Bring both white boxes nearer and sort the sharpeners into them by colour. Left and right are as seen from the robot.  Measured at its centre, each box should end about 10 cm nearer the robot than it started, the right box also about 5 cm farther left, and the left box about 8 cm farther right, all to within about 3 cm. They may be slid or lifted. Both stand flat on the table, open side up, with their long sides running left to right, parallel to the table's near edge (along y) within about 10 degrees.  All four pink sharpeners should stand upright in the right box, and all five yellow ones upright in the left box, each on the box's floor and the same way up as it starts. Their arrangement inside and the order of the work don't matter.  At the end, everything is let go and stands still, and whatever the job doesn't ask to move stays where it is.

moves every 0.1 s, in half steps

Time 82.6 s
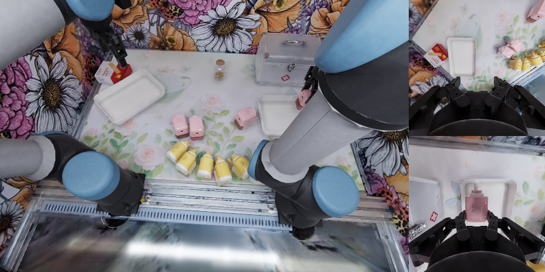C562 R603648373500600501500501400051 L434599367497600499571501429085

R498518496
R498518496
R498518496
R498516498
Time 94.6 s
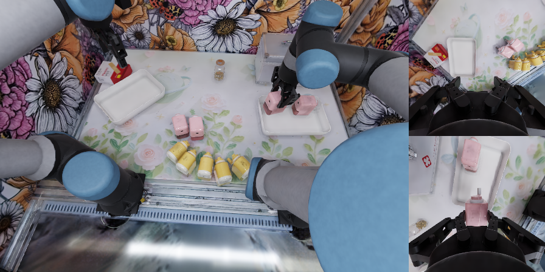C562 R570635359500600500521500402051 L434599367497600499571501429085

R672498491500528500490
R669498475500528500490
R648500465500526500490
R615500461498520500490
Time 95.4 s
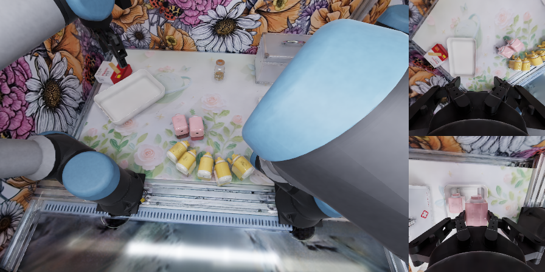C562 R606634352500600500499500400051 L434599367497600499571501429085

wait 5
R500512498
R500524498
R500534500
R500534500
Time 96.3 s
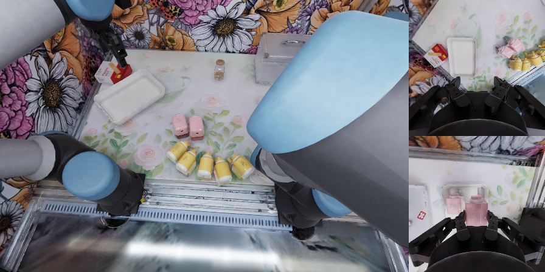C562 R606638352500600500499500400051 L434599367497600499571501429085

R500534500
R500534498
R500534500
R500530500
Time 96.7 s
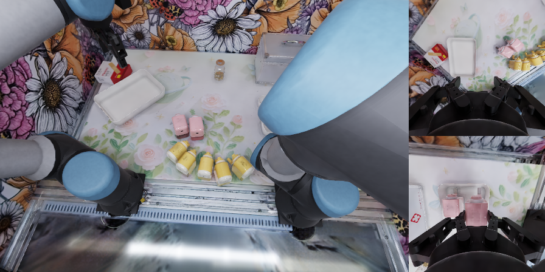C562 R606644352500600500499500400051 L434599367497600499571501429085

R500528500
R500526498
R500524498
R500522500
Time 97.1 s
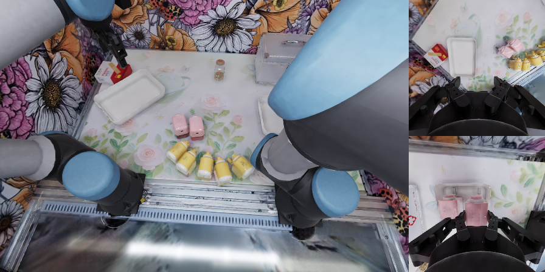C562 R606648352500600500499500400051 L434599367497600499571501429085

R500520500
R500518500500498500490
R500516498
R500514500
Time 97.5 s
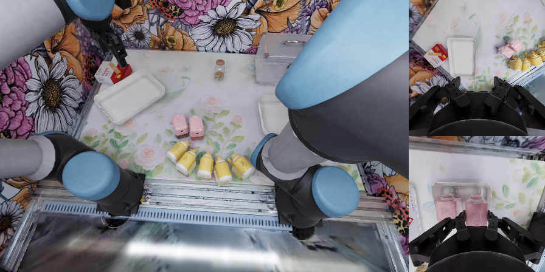C562 R606651352500600500500500400051 L434599367497600499571501429085

R500514500
R500512500
R500512498
R500510498
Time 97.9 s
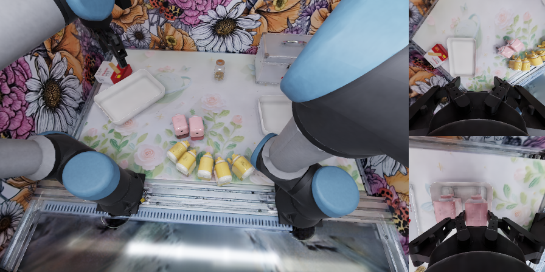C562 R606653352500600500500500400051 L434599367497600499571501429085

R500510498
R500508500
R500508500
R500508500
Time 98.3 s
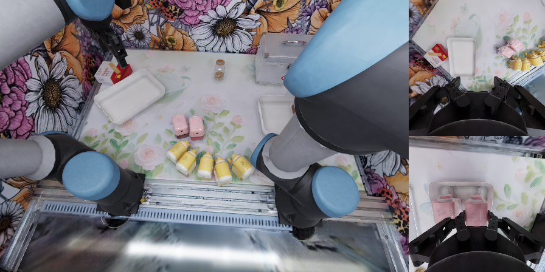C562 R606654352500600500500500400051 L434599367497600499571501429085

R500508498
R500508500
R500508500
R500508500
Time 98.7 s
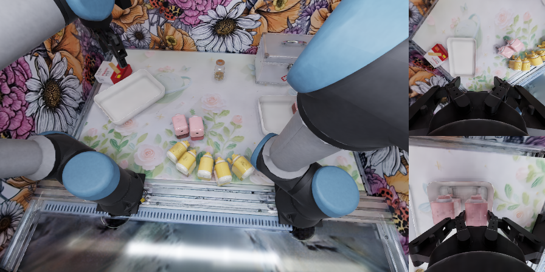C562 R606655352500600500500500400051 L434599367497600499571501429085

R500506498
R500506498
R500506500
R500508500
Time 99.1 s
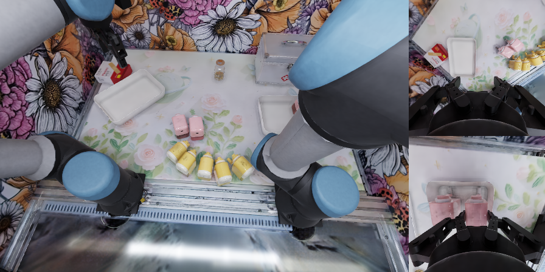C562 R606656352500600500500500400051 L434599367497600499571501429085

R500506500
R500504498
hold
hold
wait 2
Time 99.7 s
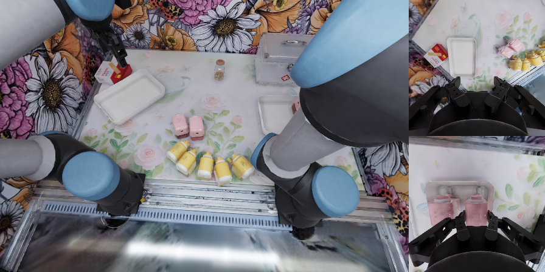C562 R606657352500600500500500400051 L434599367497600499571501429085

R502502500500500500514
R502500500500500500509
R500496500500500500509
R500492500500500500506
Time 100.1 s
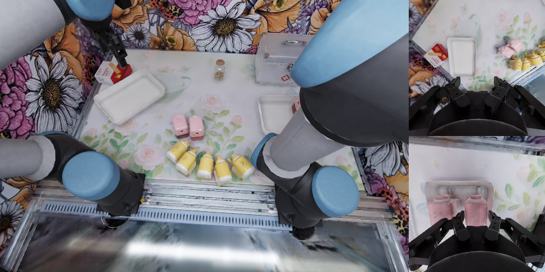C562 R606657352500600500500500400061 L434599367497600499571501429085

R500466502
R502440502
R464418497502484500500
R425418492502468500500
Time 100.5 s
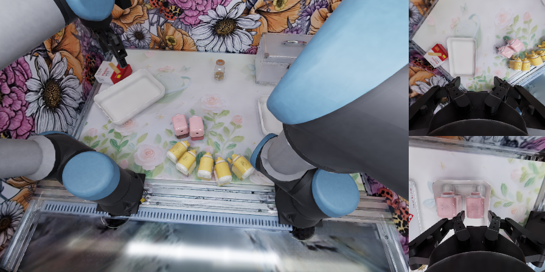C562 R602647351500600500506500400060 L434599367497600499571501429085

R435446495502472500500
R474476500500488500500
R500496504
R500496504
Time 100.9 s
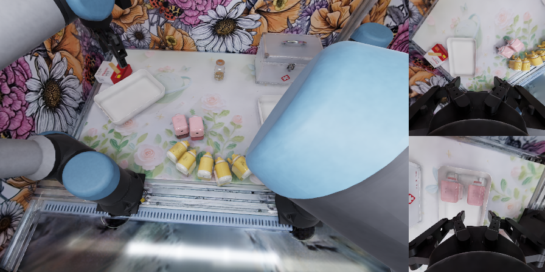C562 R597642350500600499514500401060 L434599367497600499571501429085

R500496504
R500496504
hold
hold
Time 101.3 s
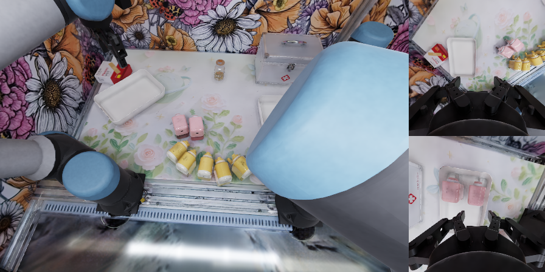C562 R597642351500600500514500401060 L434599367497600499571501429085

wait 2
R494500502500498500500
R481500509500490500500
R457500521500478500500
R434500531500464500500
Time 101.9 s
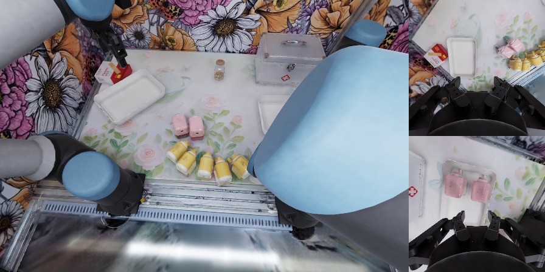C562 R592642353500600500523500403060 L434599367497600499571501429085

R410500537500452500500
R389500538500444500500
R366502536502438500500
R348504527502432500500
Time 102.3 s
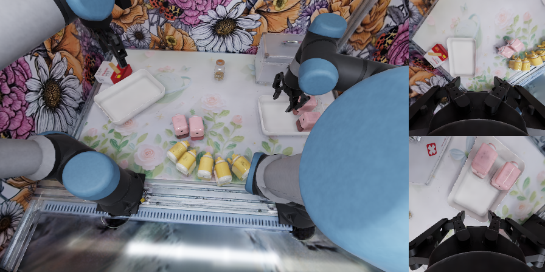C562 R570642360500600500556500417060 L434599367497600499571501429085

R333506515500426500500
R321508497500424500500
R316510480500424500500
R317512462502426500500
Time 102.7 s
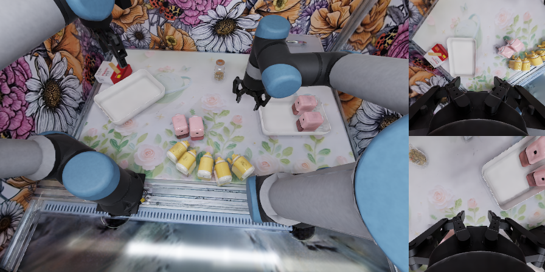C562 R537644358500600500588500453060 L434599367497600499571501429085

R324514447500428500500
R335514434500434500500
R352514429500440500500
R374512427500446500500
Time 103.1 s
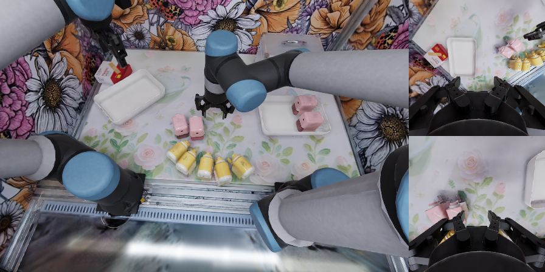C562 R508646346500600500600500493060 L434599367497600499571501429085

R399512431500456500500
R426508445500466500500
R455506465502480500500
R481502485502490500500
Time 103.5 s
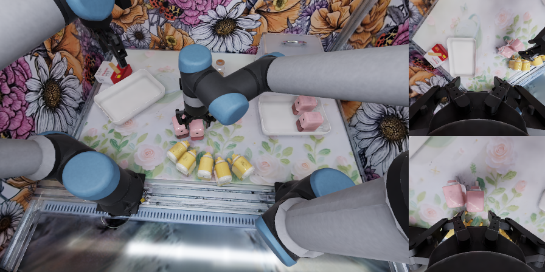C562 R495647337500600500599500512060 L434599367497600499571501429085

R496502496
hold
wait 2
R502510500
R502518500
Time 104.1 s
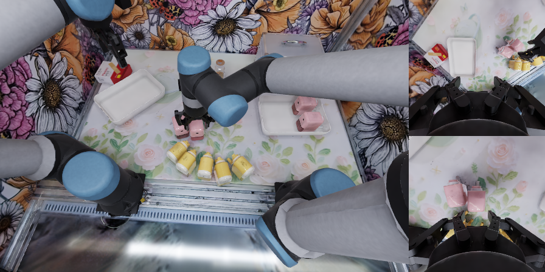C562 R495648337500600500599500513060 L434599367497600499571501429085

R502522500
R502522498
R502522498
R502522498498502500500
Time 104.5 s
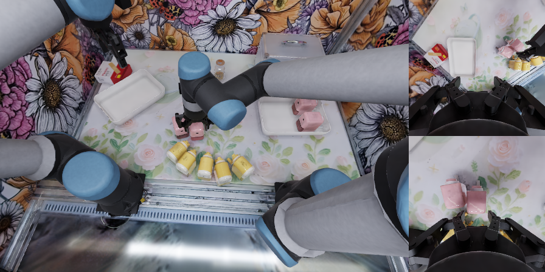C562 R495652337500600500599500513060 L434599367497600499571501429085

R502520498
R502518498
R502516500
R502516500
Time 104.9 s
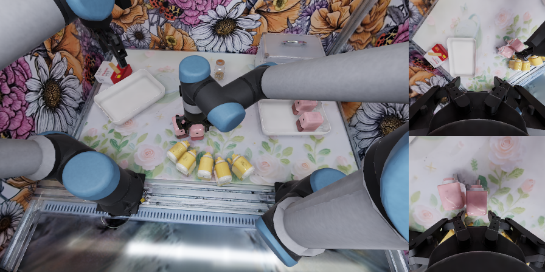C562 R494655337499600500599501512060 L434599367497600499571501429085

R502514498
R502514498
R502512498
R502510498
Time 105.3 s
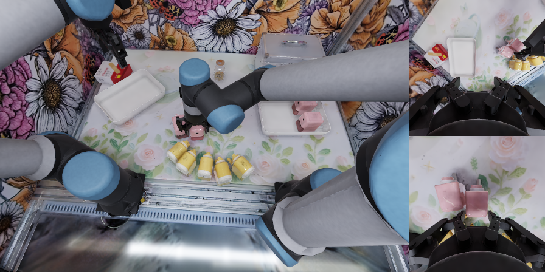C562 R494657337499600500599501512060 L434599367497600499571501429085

R502506500
R500504504
R500502506
R500502506
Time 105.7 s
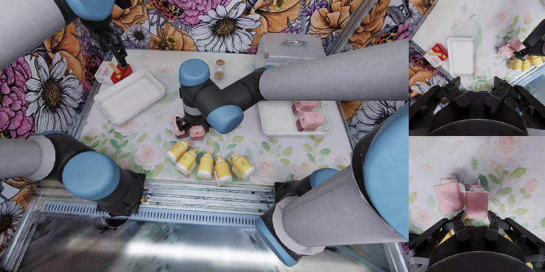C562 R494657338500600500599500512060 L434599367497600499571501429085

R500502506
R501502508
R501500508
R501500508
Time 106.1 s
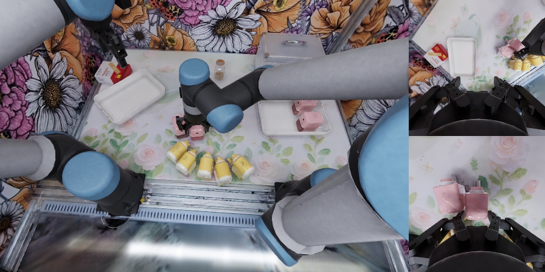C562 R494658338500600499599500512060 L434599367497600499571501429085

R501500508
R501502510
R499500510
R499500510
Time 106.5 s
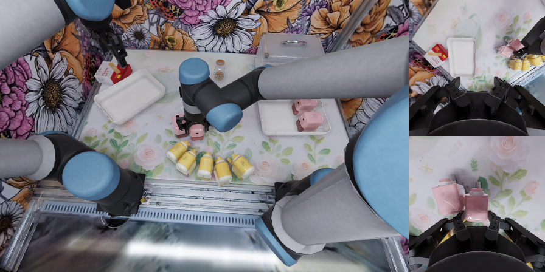C562 R494658339500600499599500512060 L434599367497600499571501429085

R499500508
R500500506
R500500504
R500498504
R500498504
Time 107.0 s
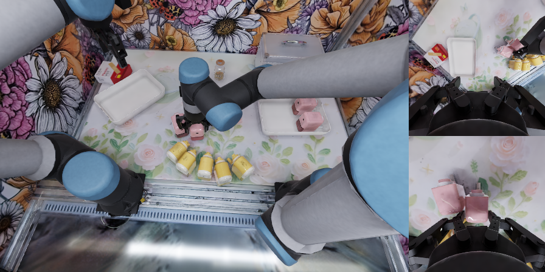C562 R494658340500600499599500512060 L434599367497600499571501429085

hold
hold
hold
R500498502500500500460
R500494500500500500460
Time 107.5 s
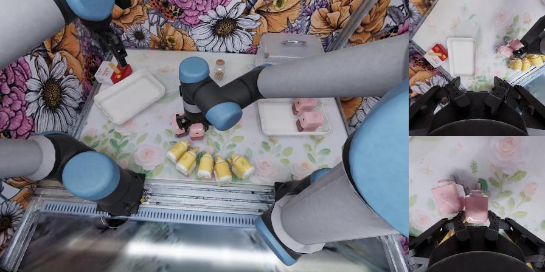C562 R494658340500600499599500512055 L434599367497600499571501429085

R500492500500500500460
R502492500500500500460
R500480500502500500460
R500466500502500500460
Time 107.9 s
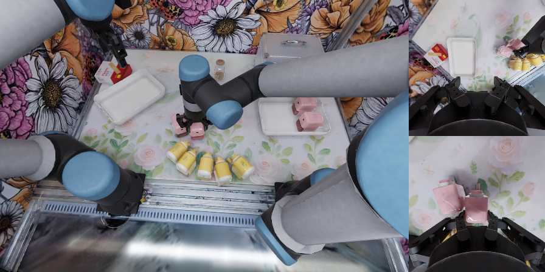C562 R494656340500600500599500512051 L434599367497600499571501429085

R498460500
R500462500
R535448513500516500490
R572430529500532500490
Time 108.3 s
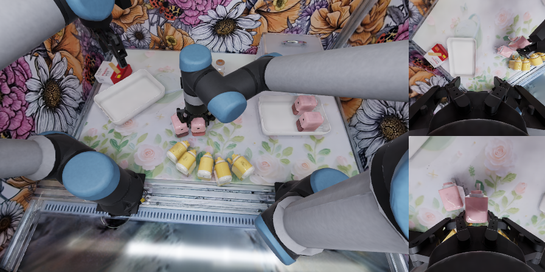C562 R498648342500600500600500507051 L434599367497600499571501429085

R560446526500528500490
R525476510500512500490
hold
hold
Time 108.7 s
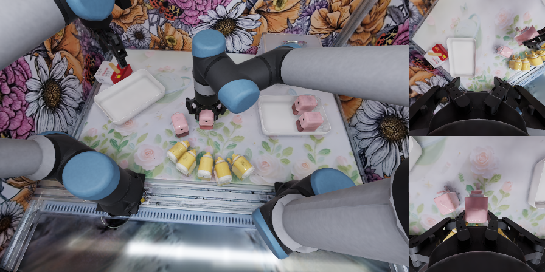C562 R503643344500600499600500498051 L434599367497600499571501429085

hold
R508498505502506500490
R530496528502522500490
R566492555500546500490
R602488581500570500490
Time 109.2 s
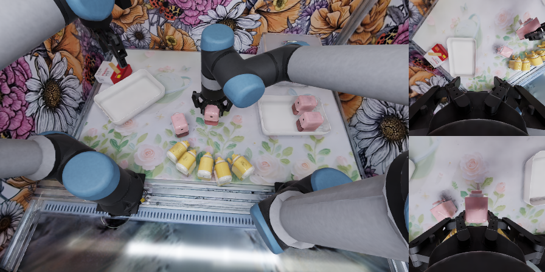C562 R511642350500600500598500479051 L434599367497600499571501429085

R633484592500588500490
R657482593500600500490
R677482583500606500490
R686480568500608500490
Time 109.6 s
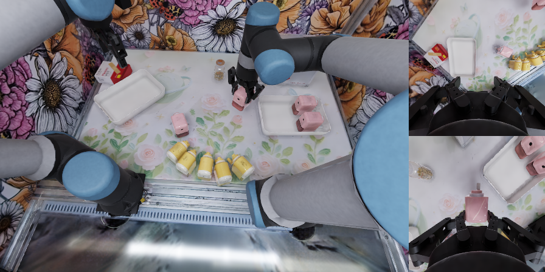C562 R540639367500600500566500425051 L434599367497600499571501429085

R684480550500606500490
R673484531500598500490
R648486517502584500490
R615488505502564500490
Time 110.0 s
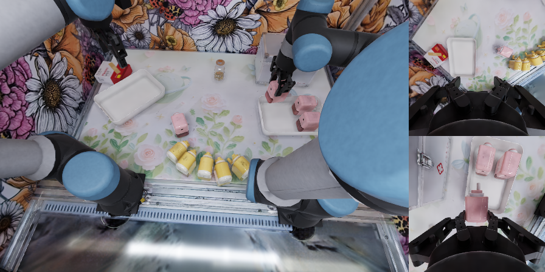C562 R570636373500600500513500401051 L434599367497600499571501429085

R570492499500540500490
R530498496498518500490
R506500498
hold
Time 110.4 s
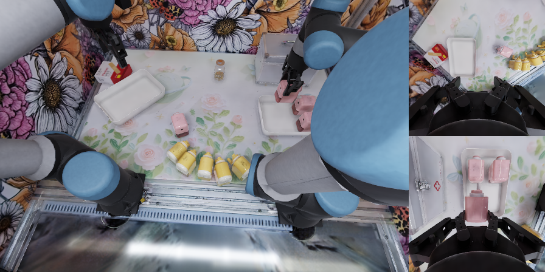C562 R576635373500600500500500400051 L434599367497600499571501429085

hold
hold
R500514500
R500526500
R500534498
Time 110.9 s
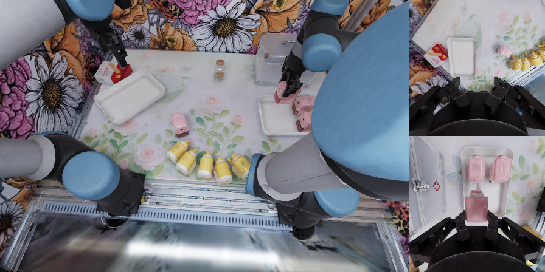C562 R576637373500600500500500400051 L434599367497600499571501429085

R500534498
R500536498
R500536498
R500534496
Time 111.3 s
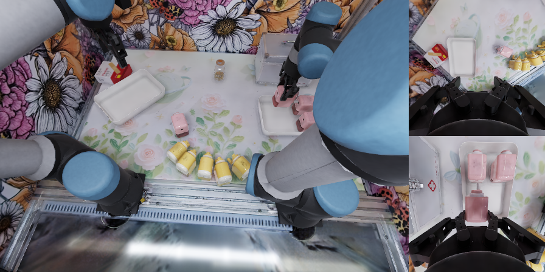C562 R576643373500600500500500400051 L434599367497600499571501429085

R500526496
R500526496
R500524498
R500526498
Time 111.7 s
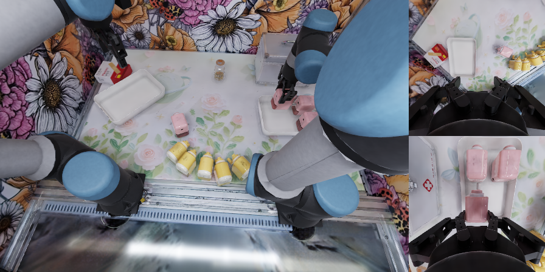C562 R576647373500600500500500400051 L434599367497600499571501429085

R500522498
R500522496
R500520496
R500518496
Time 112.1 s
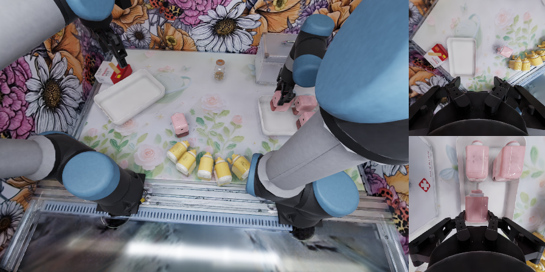C562 R576650373500600500500500400051 L434599367497600499571501429085

R500516496
R500516496
R500516496
R500514496
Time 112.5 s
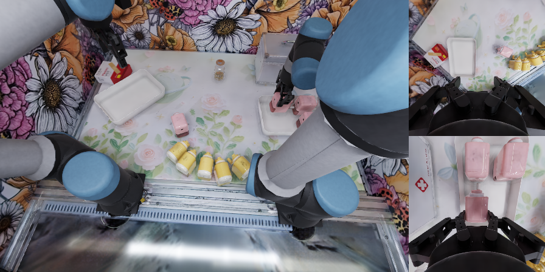C562 R576652373500600500500500400051 L434599367497600499571501429085

R500512496
R500512496
R500510498
R500510498
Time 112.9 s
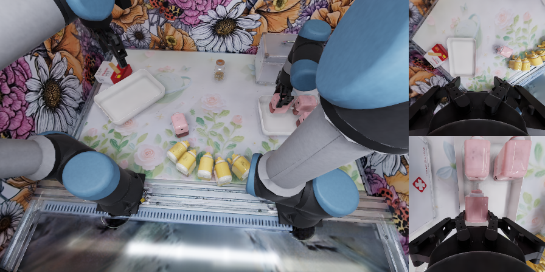C562 R576654373500600500500500400051 L434599367497600499571501429085

R500510496
R500510496
R500510496
R500510498
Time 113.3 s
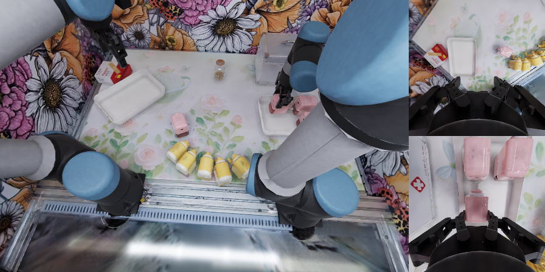C562 R576655373500600500500500400051 L434599367497600499571501429085

R500510498
R500508498
R500508496
R500510496
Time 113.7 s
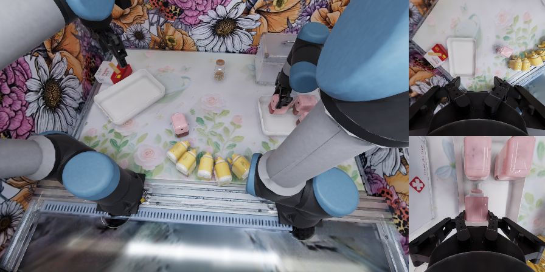C562 R576656373500600500500500400051 L434599367497600499571501429085

R500510496
R500508496
R500506496
R500504496
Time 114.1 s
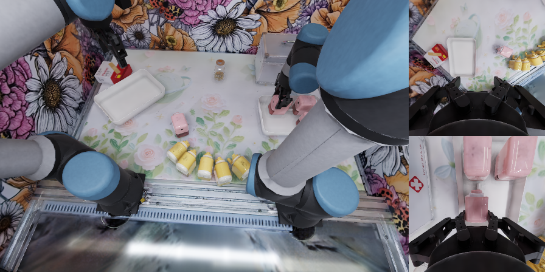C562 R576656373500600500500500400051 L434599367497600499571501429085

R500504496
hold
hold
hold
hold
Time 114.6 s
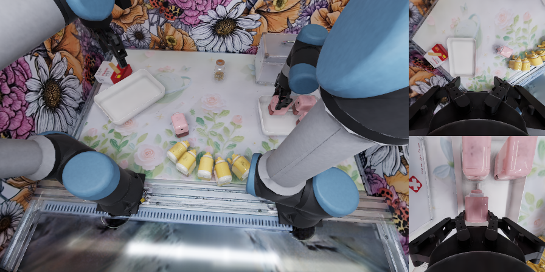C562 R576657372500600500500500400051 L434599367497600499571501429085

R500500500500500500514
R500500500500500500514
R500496500500500500514
R500492500500500500511
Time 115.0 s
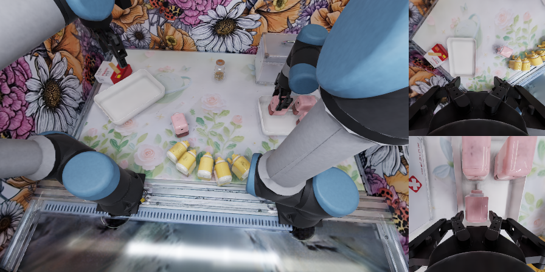C562 R576657372500600499500499400065 L434599367497600499571501429085

R500470500
R500450502
R464428495502484500500
R427422485502468500500
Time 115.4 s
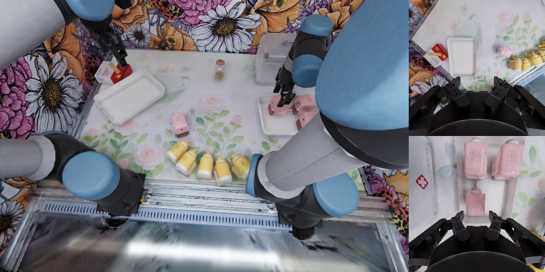C562 R573648371500600499505499400065 L434599367497600499571501429085

R435446487502472500500
R472474496502488500500
R498494502
R498496502
R498496502
R498496502
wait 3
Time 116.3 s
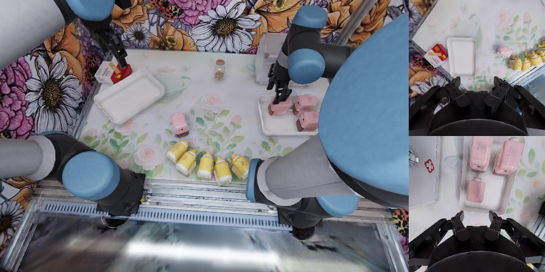C562 R567643370500600500514500401065 L434599367497600499571501429085

R488498503500492500500
R459498509500474500500
R415500514500446500500
R369502516500420500500
